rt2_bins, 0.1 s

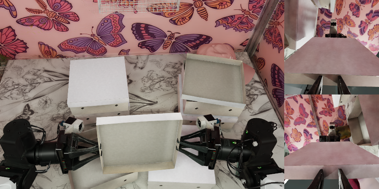R 193 -110 208, 15 99 -4, -22 -1 -97, 27. L 175 112 206, 10 -99 -3, 21 -1 98, 27. Camera -117 1 803, 62 -1 -78, 0 -100 1

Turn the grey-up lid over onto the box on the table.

0 129 128 123 126 101 133 180 129 128 124 129 102 124 180
